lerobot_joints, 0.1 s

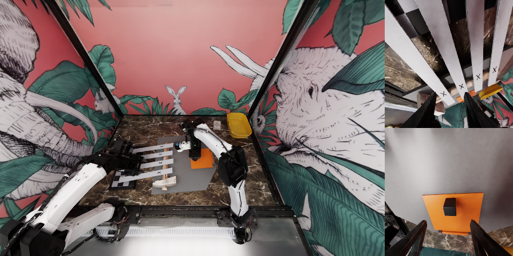R joints 36 120 109 -85 -3 -56, 305 -79 122, -11 -3 -99, 99 0 -11, 70. L joints -12 62 48 -56 16 -95, 213 209 130, 25 -35 -90, 94 -14 32, 46. Camera -43 -67 796, 64 1 -77, 3 -100 1
{"right_j1.pos": 35.7, "right_j2.pos": 119.9, "right_j3.pos": 109.4, "right_j4.pos": -85.1, "right_j5.pos": -3.0, "right_j6.pos": -55.6, "right_grip.pos": 77, "left_j1.pos": -11.8, "left_j2.pos": 61.5, "left_j3.pos": 48.1, "left_j4.pos": -56.2, "left_j5.pos": 15.6, "left_j6.pos": -94.8, "left_grip.pos": 51}

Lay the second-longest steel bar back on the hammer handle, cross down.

{"right_j1.pos": 32.3, "right_j2.pos": 115.4, "right_j3.pos": 107.1, "right_j4.pos": -82.5, "right_j5.pos": -15.9, "right_j6.pos": -56.2, "right_grip.pos": 77, "left_j1.pos": -9.4, "left_j2.pos": 66.3, "left_j3.pos": 46.3, "left_j4.pos": -62.2, "left_j5.pos": 14.1, "left_j6.pos": -103.4, "left_grip.pos": 52}
